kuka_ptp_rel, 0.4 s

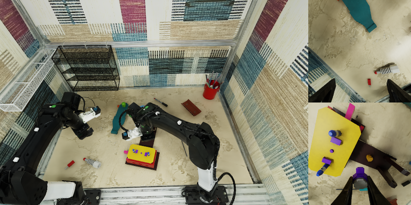R joints 49 107 94 -70 1 -55, 251 -20 140, 7 8 -99, 97 24 8, 26. L joints -5 78 76 -72 -2 46, 282 283 205, 28 0 -96, -75 -63 -22, 88. Camera -122 -65 881, 63 0 -77, -3 -100 -2

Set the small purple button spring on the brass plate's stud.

R: PTP_REL {A1 4.92, A2 1.58, A3 -1.03, A4 -0.32, A5 -0.65, A6 -3.35}
R: GRIP(0.0)
L: PTP_REL {A1 0.04, A2 0.10, A3 0.02, A4 0.09, A5 0.10, A6 0.08}
L: GRIP(86.7)
